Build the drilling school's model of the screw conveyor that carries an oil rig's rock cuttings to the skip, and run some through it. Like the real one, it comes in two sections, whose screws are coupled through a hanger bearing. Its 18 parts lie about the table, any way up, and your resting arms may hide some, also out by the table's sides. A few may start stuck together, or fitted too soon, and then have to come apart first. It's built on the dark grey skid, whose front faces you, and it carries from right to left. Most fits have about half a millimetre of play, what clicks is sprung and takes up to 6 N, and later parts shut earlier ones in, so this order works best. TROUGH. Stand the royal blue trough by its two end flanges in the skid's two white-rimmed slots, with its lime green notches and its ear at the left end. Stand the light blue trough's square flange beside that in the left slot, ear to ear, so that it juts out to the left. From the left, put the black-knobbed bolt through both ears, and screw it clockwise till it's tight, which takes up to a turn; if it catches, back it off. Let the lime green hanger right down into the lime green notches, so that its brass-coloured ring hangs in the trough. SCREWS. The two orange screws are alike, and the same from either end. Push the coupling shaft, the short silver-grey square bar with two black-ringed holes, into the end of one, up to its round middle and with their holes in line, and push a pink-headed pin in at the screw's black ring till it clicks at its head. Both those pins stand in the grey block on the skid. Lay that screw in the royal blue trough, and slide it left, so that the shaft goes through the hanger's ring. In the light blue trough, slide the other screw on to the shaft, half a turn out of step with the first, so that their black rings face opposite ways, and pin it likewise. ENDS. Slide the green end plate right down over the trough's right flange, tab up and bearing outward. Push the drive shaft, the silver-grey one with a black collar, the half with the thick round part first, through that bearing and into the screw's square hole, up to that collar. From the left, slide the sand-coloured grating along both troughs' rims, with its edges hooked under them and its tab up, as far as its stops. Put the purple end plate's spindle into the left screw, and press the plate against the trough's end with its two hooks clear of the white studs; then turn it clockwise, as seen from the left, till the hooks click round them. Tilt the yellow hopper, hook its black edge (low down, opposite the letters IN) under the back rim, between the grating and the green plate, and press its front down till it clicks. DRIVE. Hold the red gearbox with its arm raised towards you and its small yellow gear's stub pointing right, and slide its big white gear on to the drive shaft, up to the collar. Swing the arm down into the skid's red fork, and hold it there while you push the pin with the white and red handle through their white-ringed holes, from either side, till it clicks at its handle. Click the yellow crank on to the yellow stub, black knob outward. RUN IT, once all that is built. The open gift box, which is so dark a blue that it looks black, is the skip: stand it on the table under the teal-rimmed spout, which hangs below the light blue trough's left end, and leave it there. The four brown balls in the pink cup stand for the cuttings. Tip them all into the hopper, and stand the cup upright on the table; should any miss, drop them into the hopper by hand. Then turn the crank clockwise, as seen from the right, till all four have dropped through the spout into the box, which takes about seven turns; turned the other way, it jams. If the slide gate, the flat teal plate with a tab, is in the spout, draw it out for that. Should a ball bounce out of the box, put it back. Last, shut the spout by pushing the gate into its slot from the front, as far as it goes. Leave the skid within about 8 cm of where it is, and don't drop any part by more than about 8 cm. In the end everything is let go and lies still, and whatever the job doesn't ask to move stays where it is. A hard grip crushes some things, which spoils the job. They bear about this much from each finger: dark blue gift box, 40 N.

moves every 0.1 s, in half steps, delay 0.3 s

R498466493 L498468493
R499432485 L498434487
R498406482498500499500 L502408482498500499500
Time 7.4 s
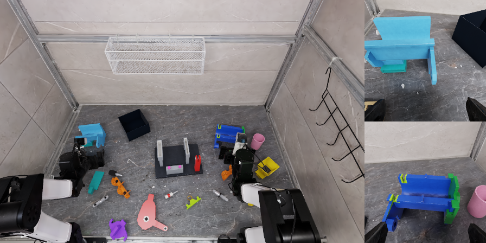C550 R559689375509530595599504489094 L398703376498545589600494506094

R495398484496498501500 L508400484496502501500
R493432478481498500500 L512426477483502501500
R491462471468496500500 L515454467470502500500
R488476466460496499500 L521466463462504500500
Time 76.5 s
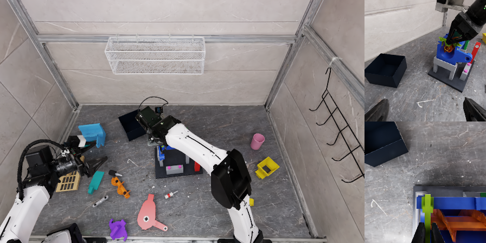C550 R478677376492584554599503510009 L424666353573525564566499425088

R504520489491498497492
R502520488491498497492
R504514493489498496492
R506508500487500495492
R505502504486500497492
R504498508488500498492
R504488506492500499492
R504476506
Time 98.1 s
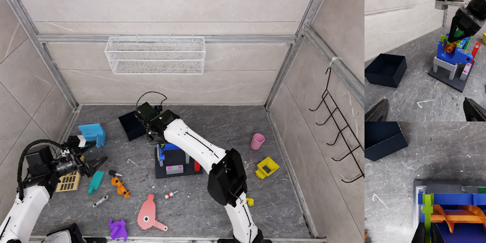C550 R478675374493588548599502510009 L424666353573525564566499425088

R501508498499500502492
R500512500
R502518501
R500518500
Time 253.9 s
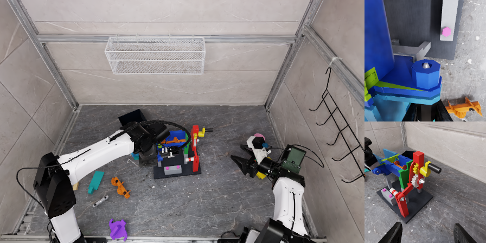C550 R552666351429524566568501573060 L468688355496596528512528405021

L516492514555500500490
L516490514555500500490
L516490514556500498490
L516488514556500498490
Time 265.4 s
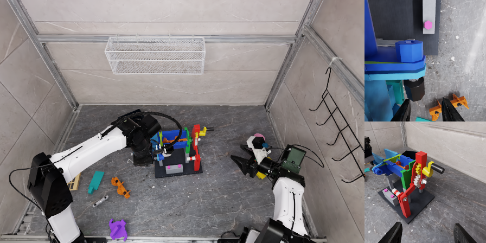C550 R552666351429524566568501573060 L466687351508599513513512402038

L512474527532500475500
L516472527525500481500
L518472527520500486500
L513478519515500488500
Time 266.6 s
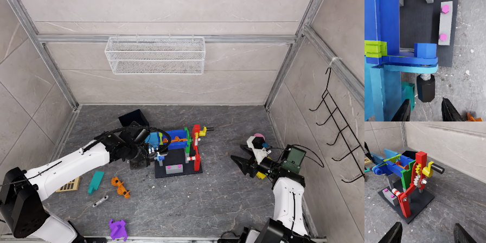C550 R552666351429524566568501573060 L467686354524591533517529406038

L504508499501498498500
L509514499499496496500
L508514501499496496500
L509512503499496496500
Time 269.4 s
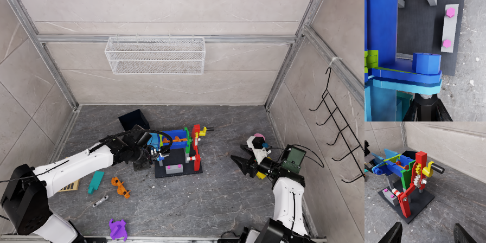C550 R552666351429524566568501573060 L469691356527590534520529407021

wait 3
L493500496491500508490
L488502492483500513490
L486500491479502518490
L485500489477502518490
L485498489477502518490
L486498487477502518490
L484498486476502519490
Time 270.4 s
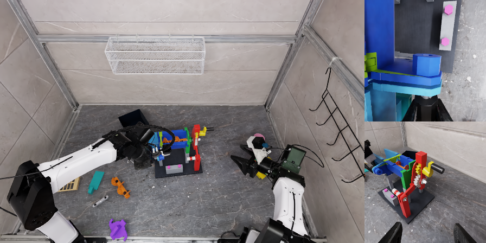C550 R552666351429524566568501573060 L469691355522593528519525405021

L484498486476502519490
L481496487475502519490
L480496485475504519490
L480496485474504521490
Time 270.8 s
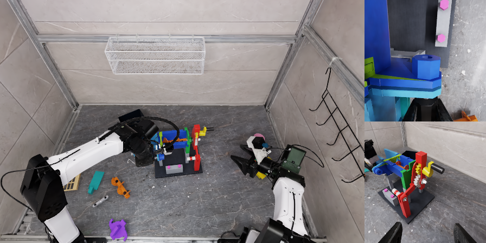C550 R552666351429524566568501573060 L469690355515597519517517403021

L477494486474502521490
L482494492477502518490
L485494495480502516490
L484494497485502512490
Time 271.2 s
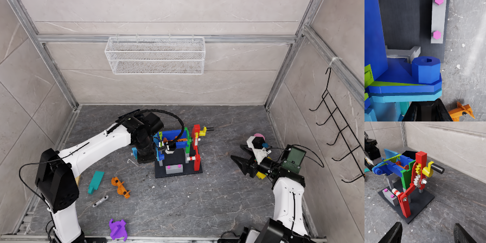C550 R552666351429524566568501573060 L469689355508599509514508401021

L482496496490500509490
L480498495494500506490
L480498497496500505490
L482498498496500505490
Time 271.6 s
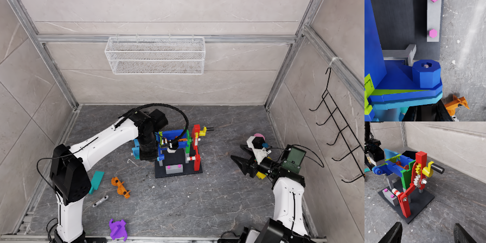C550 R552666351429524566568501573060 L470689355502600501513501401021

L482498498496500505490
L484498497
L490500499
L494500500
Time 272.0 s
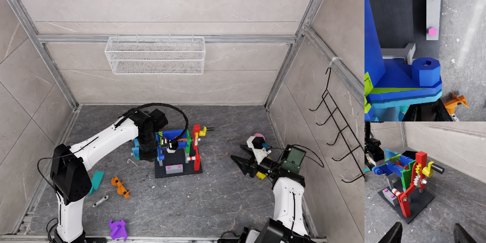C550 R552666351429524566568501573060 L469688355502600501513501401021

hold
hold
hold
L504500499
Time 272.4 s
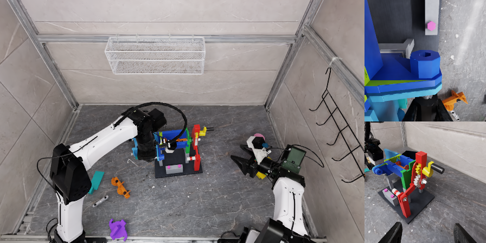C550 R552666351429524566568501573060 L468688354500600499513499401021

L509500499501500504490
L511502498
L513502498
L517502499
L522502499
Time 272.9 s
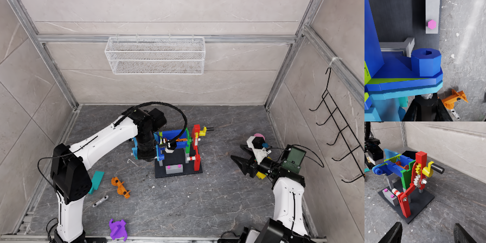C550 R552666351429524566568501573060 L467688355499600499513499401021

L527502501
L531502502
L527502503
L521502501
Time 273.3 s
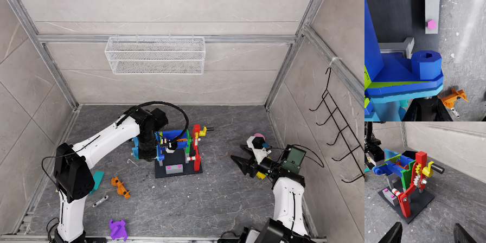C550 R552666351429524566568501573060 L468688355498600498512499401021

L516502501
L516502501
L516502501
L516502501
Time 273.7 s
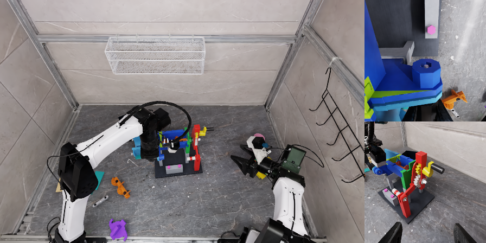C550 R552666351429524566568501573060 L470688355497600498512498401021

L516502501
L515502501
L515502501
L513502500
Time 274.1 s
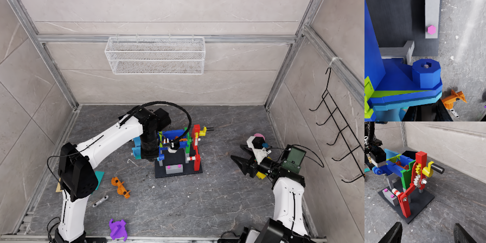C550 R552666351429524566568501573060 L470688355496600498513499401021

L513502500
L512502502
L512502502
L512502502
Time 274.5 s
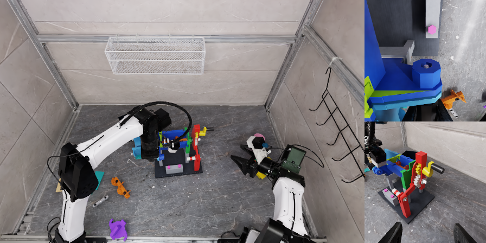C550 R552666351429524566568501573060 L470688355496600498514499401021

L510502501
L510502501
L510502501
L510502501
L510502501
L510502501
L510502501
L514502513516500495490
L518500527532500494490
L516500527542500493490
L516498529546498495490
L513496530546498495490
L511494529544496494490
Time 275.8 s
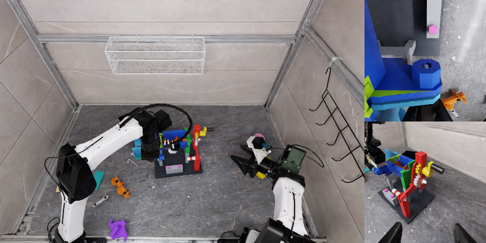C550 R552666351429524566568501573060 L470688355495600504513504401021

L511494529544496494490
L512492527546496495490
L512490527546496497490
L505488527543496498490
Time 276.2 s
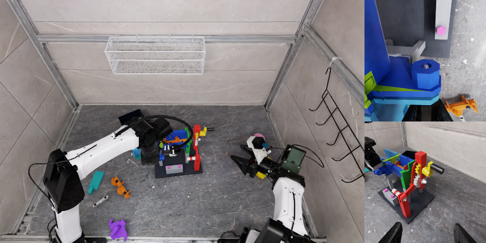C550 R552666351429524566568501573060 L470689355494598519512520403021

L506488525543496498490
L506488525544496496490
L506486525544494496490
L506486525544496496490
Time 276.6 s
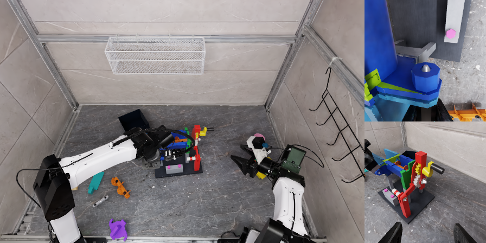C550 R552666351429524566568501573060 L471689356493592539510539409021

L506484525544496494490
L507484523544496494490
L507482523542496493490
L507482523542496493490
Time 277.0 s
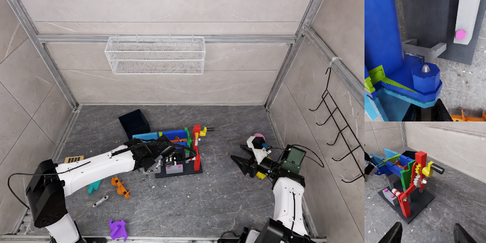C550 R552666351429524566568501573060 L471688356491583555509555417021

L507480523542496493490
L506478521542496493490
L506478521542498493490
L506476521542498493490
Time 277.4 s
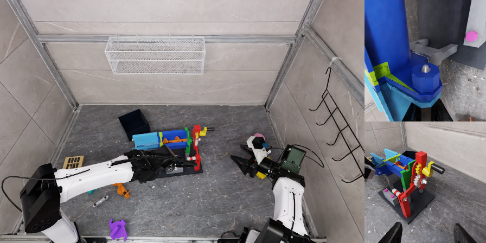C550 R552666351429524566568501573060 L471688356490572568508569428021

L506474521542498493490
L506474519542498495490
L507474517540500495490
L506476515537500496490
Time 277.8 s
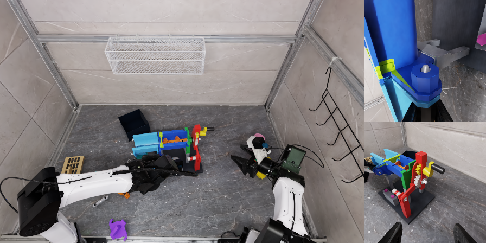C550 R552666351429524566568501573060 L471688357489560579507580440021

L506476513535500495490
L506476513533500496490
L505478510531500496490
L505478510528500497490
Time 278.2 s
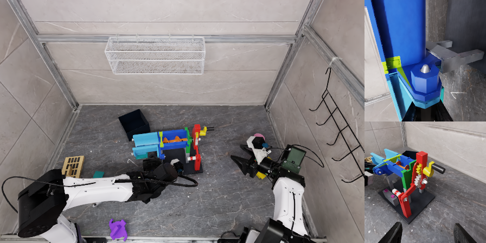C550 R552666351429524566568501573060 L471688357488545589506589456021

L505478510525500496490
L504478508522502497490
L504478508522502497490
L504478508520502496490
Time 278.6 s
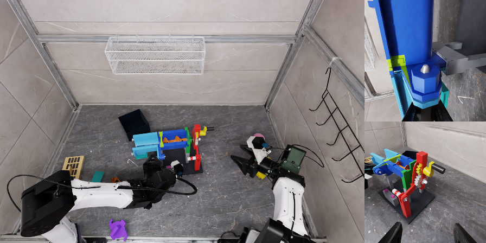C550 R552666351429524566568501573060 L471688358488530594505595470021

L504478508520500498490
L502478505518502498490
L502478505518502498490
L502478505516502497490
